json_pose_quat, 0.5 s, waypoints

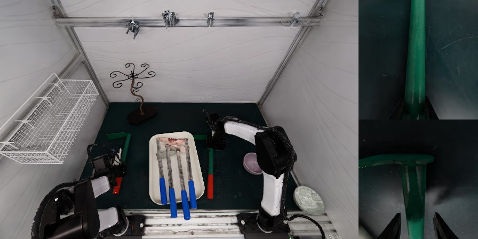R 358 -142 29, 1 8 -100, -18 -98 -8, 43. L 272 367 17, 66 -1 -75, 0 -100 1, 23. Camera -58 61 794, 64 -1 -77, -2 -100 0
{"right": {"position": [0.358, -0.142, 0.029], "rotation": [0.042, -0.995, 0.092, -0.003], "gripper": 0.043}, "left": {"position": [0.272, 0.367, 0.017], "rotation": [0.005, 0.936, 0.004, 0.351], "gripper": 0.023}}

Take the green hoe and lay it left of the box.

{"right": {"rotation": [0.042, -0.995, 0.092, 0.002], "gripper": 0.006}, "left": {"position": [0.268, 0.366, 0.017], "rotation": [0.007, 0.940, 0.005, 0.342], "gripper": 0.062}}
